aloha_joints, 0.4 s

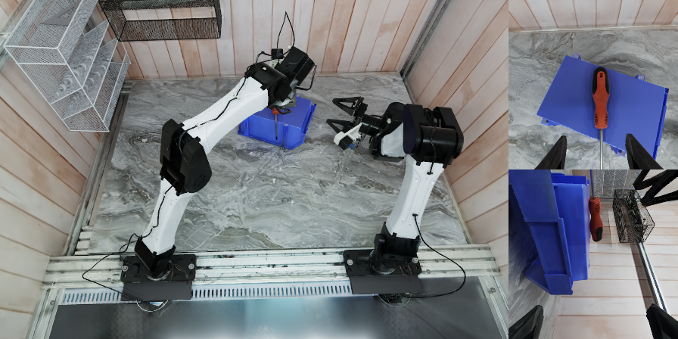R joints -10 124 51 75 -71 -90, 445 -222 124, 49 87 0, 0 0 100, 90. L joints -46 127 130 -60 -29 -37, 436 -29 212, 67 -1 -74, -2 -100 -1, 54. Camera -184 35 842, 51 0 -86, -2 -100 -2
[-0.803, 2.225, 2.262, -1.047, -0.502, -0.639, 0.56, -0.168, 2.160, 0.882, 1.301, -1.235, -1.566, 0.93]

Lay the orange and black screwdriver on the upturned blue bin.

[-0.805, 2.186, 2.261, -1.078, -0.532, -0.645, 0.57, -0.168, 2.160, 0.882, 1.301, -1.235, -1.566, 0.94]
